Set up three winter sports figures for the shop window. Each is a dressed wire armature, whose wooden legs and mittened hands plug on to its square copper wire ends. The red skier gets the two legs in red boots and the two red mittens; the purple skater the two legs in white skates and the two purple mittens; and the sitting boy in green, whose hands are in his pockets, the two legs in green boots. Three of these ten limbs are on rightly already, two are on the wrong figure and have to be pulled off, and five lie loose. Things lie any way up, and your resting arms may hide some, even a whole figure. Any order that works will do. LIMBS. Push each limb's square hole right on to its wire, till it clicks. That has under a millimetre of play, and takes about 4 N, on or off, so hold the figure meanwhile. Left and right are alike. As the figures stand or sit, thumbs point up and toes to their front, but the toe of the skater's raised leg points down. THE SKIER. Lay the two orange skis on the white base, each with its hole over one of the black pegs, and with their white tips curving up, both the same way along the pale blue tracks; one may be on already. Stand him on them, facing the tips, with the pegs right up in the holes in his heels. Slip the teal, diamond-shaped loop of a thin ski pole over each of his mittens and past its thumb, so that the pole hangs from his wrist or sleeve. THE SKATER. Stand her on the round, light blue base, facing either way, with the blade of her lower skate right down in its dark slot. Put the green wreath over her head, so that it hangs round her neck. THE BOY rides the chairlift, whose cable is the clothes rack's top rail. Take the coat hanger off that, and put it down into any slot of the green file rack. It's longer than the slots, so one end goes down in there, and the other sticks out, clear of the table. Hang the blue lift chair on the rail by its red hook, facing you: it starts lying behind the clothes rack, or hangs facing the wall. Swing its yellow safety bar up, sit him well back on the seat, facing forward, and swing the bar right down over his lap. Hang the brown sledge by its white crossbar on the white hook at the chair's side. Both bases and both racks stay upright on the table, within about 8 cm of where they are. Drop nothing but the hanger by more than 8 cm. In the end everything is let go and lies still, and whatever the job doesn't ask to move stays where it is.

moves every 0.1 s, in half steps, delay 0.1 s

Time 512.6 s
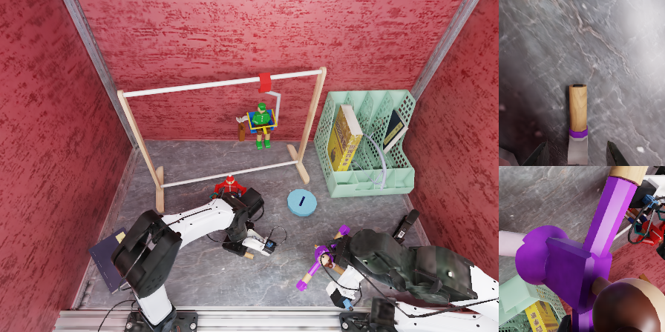C551 R556662317463572559415448510014 L501712334517598494463500407044

R472466519512504519490
R476472514508502517490
R483480508505502513490
R489488505503500508490
R494494501
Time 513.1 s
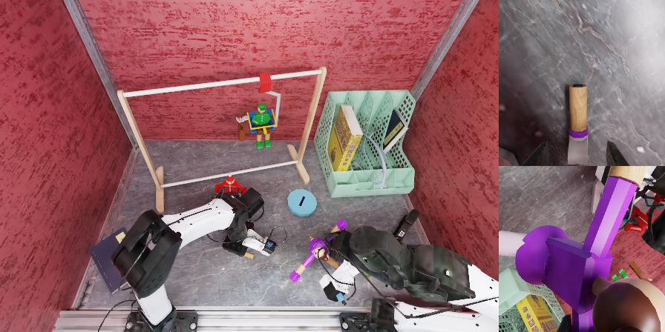C551 R553658320460566564419442508014 L501712334517598494463500407044

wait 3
R502504498
R500504498
R500504498
R500504498
R502504498
R502504498
R500504498
R500504498 L504518500
R500504498 L504532498
R502504498 L504536498
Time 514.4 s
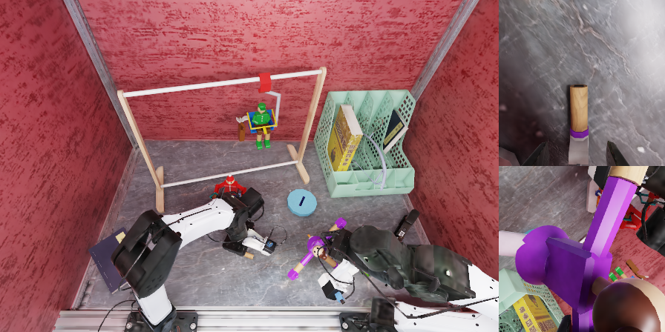C551 R552658320459564564420441508014 L502712334517598494463501407044

R502504498 L503542492
R502504498 L501542490
R500504500 L501540490
R500504500 L499536490
L499534490
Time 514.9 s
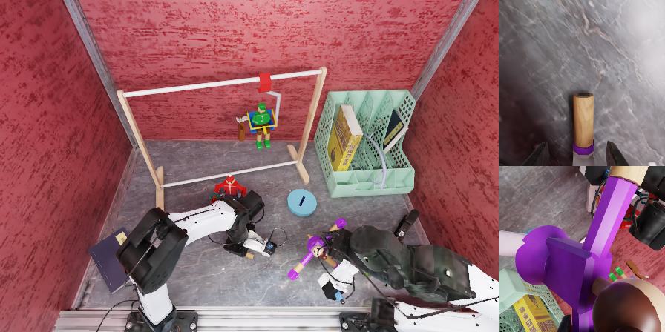C551 R552658320459564564420441508014 L502717335518598495463501407044

L499534488
L499534486
L499536486
L499530486
L497524486
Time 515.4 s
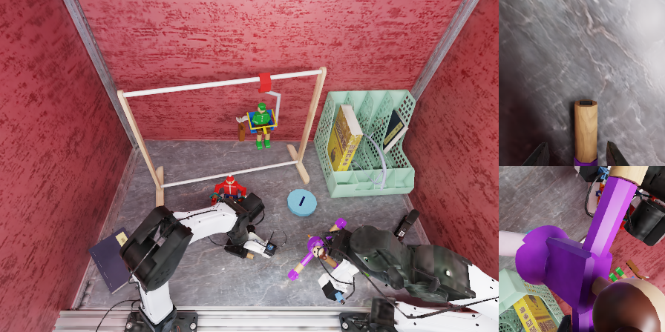C551 R552658320459565564420441508014 L503720335518598495464502407044

L497518486
L495518485
L495518485495498506500
L496518483495498506500
L495516485
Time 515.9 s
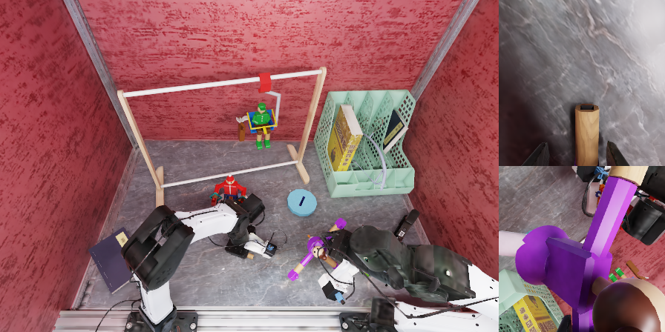C551 R552658320458565564420441508014 L503721335518598495464501407044

L495510491
L496504500
L498500502
hold
L498500502502500500460
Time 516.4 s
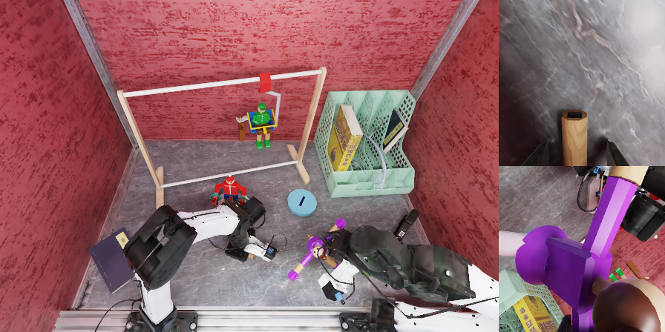C551 R552658320459565564420441508014 L503723333516598493465499407044

L498500502502500500460
L498500502502500500478
L498500500500500500485
L498500500500500500485
L498500500500500500485
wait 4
R482488498497496514490 L498474500
R464478498493492529490 L498448500
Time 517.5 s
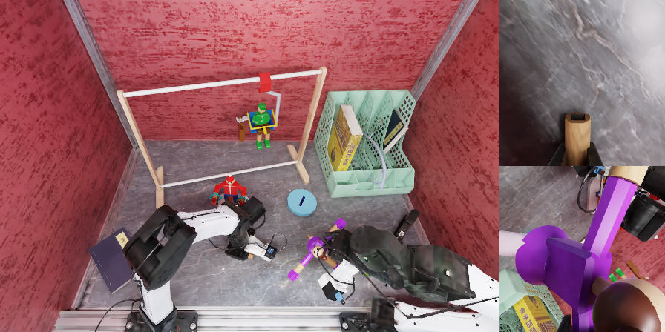C551 R552658320458565564420441508014 L503723333517598493465500406015

R452464499494488540490 L487424491500502496490
R445452502495486544490 L480402484503504490490
R446446500497484544490 L476398481503504486490
R458454500500486534490 L467410464500508480490
R470464497502490524490 L461428446495512473490
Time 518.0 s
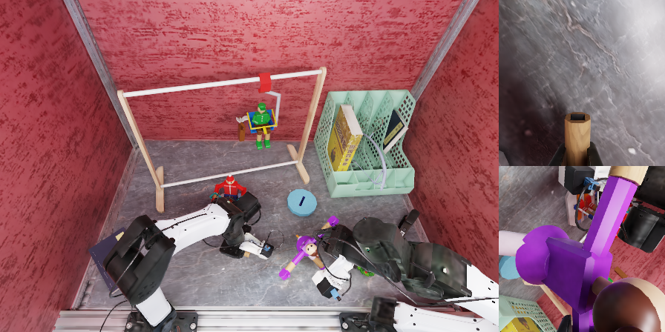C551 R546655321445560558430429508014 L499711331520598496464503407015

R478474496502492516490 L459440433491516471490
R486478499503496512490 L480432436490524465490
R488480501503498510490 L504422444490532457490
R490480501503498510490 L534416465491538455490
R492482501503500508490 L550410481491540455490
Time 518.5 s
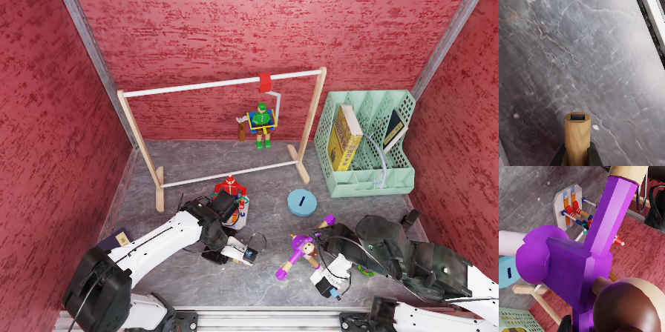C551 R543653320440558556434425506014 L493700322535593490457507410015

R496486502503500506490 L551420495494534461490
R498490502 L557422512496530463490
R500494502 L560428522496530465490
L567424531496530465490
L572426540498530466490
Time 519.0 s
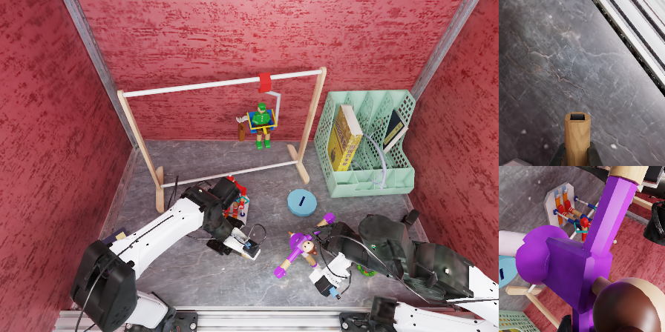C551 R542651320438555557436423505014 L501689324549585480443513419015

L572430542497528468490
L572436544497528468490
L555448528497522474490
L556454524496520476490
L556458522498518478490
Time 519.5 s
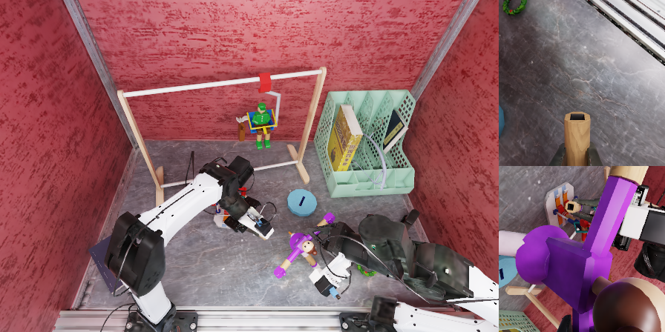C551 R542651320438555557436423505014 L514682334556578472435522428015

L561460528498518476490
L554464524498516478490
L543468510498514482490
L535464494498512484490
L532462483497510486490
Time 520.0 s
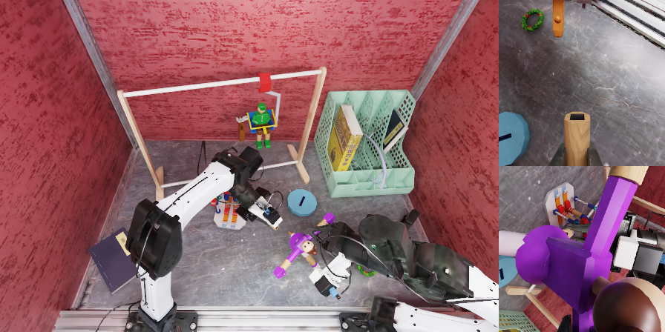C551 R542651320438555557436423505014 L522679341560574469432527432015

L530462479495508487490
L528464481497506490490
L526466483495504489490
L524466484495502489490
L524464486495502489490
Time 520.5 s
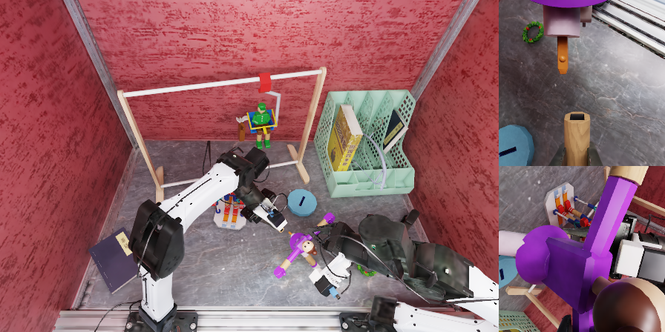C551 R542651320438555557436423505014 L525678338560573466429529435015

L521464488497500490490
L519464492497500490490
L517466496497500490490
L514466497499500490490
L514466499499500488490
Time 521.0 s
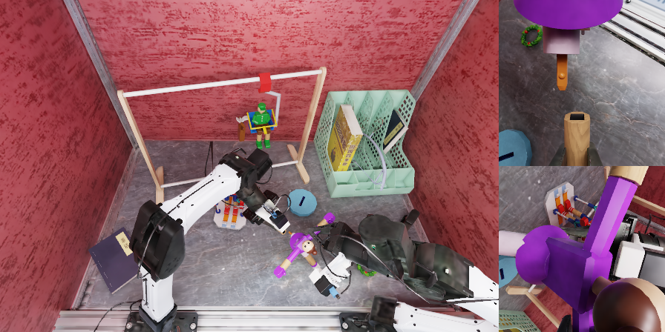C551 R542651320438555557436423505014 L527677336560572465429527435015

L514466497499502488490
L512470497499502490490
L508480497499502494490
L503492494
L498500496
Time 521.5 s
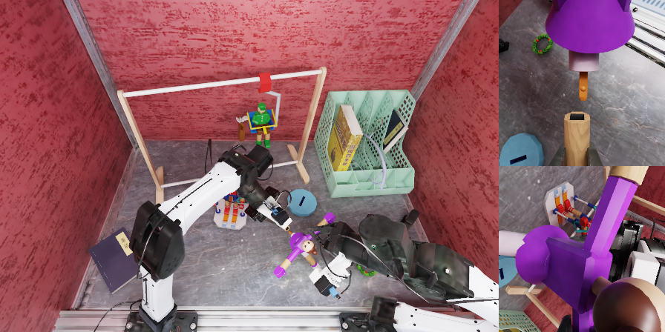C551 R542651320438554557436423505014 L529673337563569466430531435015

L498502498
hold
hold
hold
hold
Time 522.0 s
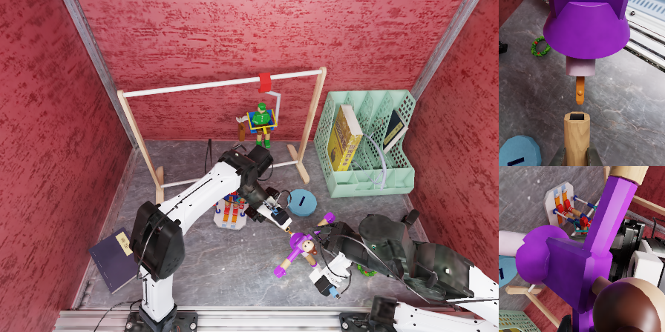C551 R543651320438554557436423505014 L528673336563569465430530435015

L502502496
L505500490
L505500492
L505498490502500502490
L505496488504500504490
L503496492
L500496496
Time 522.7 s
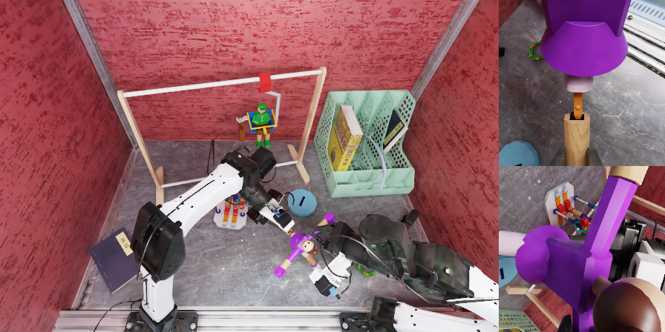C551 R543651320438555557436423505014 L530673334562569463429529436015

L496496504506498503490
L495498506506496503490
L496496504506498503490
L495496506506498503490
L496496504
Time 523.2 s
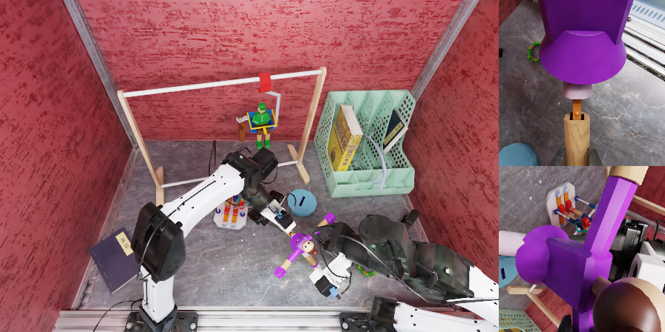C551 R543651320439555557436423505014 L530673333561570463429528436015

L496496504
L498494502
L498494500
hold
hold
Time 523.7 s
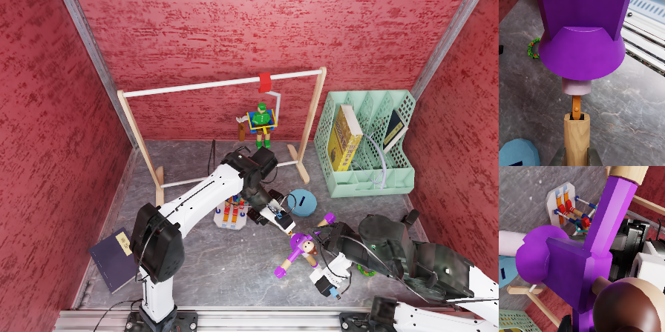C551 R543651320439555557436423505014 L530672334561571465429529436015

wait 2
L505500492
L509498487
R500500502 L516490478496502498490
R499502506 L519486470494502495490
R499504510502502500490 L517484470493504493490
R497504512 L518480466493506491490
